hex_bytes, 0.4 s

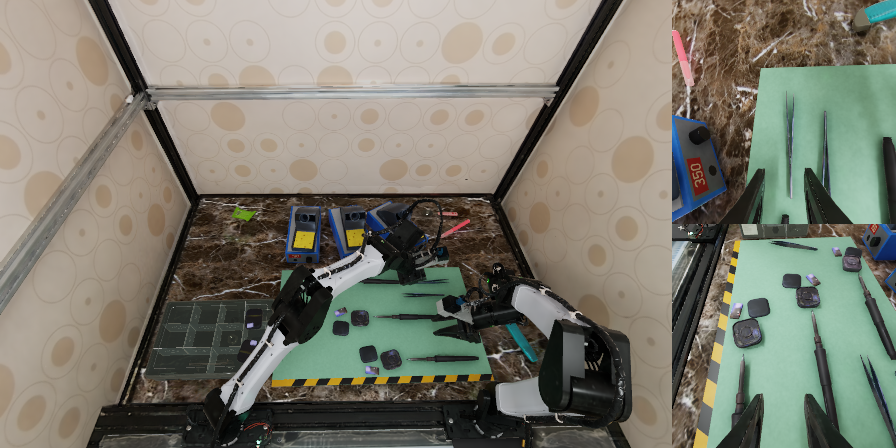R 269 802 324, -80 60 3, 4 0 100, 30. L 257 823 494, 63 75 17, 9 15 -99, 29. Camera 898, 1 77 63, 100 -1 0

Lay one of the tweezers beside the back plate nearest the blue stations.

7FD7FE804800800800A848018118007F87F7808AF1
